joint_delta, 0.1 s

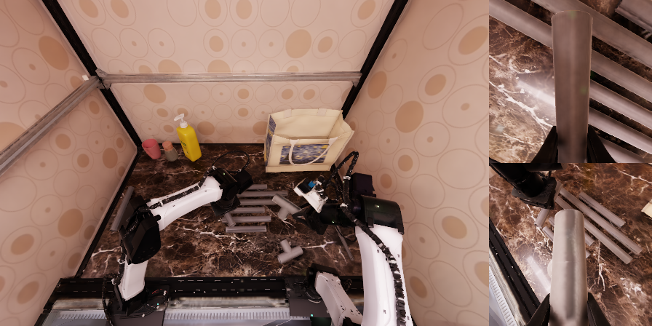R joints -12 54 66 -84 -42 -53, 179 -241 253, 40 57 -72, 72 -68 -15, 31. L joints -53 120 103 -73 -13 -78, 280 10 100, 17 12 -98, 44 -90 -4, 26. Camera -55 -51 795, 64 -4 -77, -6 -100 1

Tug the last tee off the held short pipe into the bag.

R481534592436444622469 L480457464552509636474
